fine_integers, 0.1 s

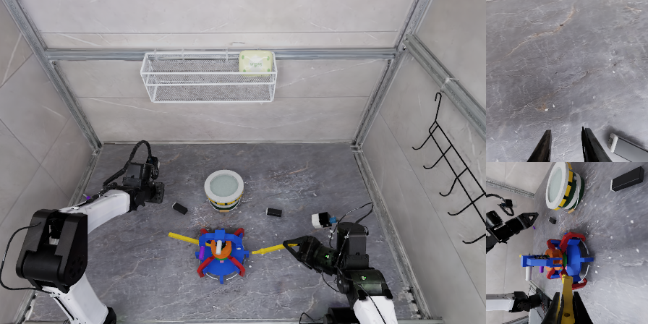R 198 -186 158, 52 70 -48, -2 -55 -83, 11. L 452 250 74, 64 -1 -77, -12 -99 -8, 28. Camera -120 -51 885, 65 -1 -76, -2 -100 0
19768,-18607,15784,-20999,3364,-5799,1067,45170,24956,7382,-29127,2176,-10581,2845

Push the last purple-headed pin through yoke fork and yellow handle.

21742,-16706,14013,-20845,3657,-5991,0,46091,29243,5737,-28023,-681,-10694,2892
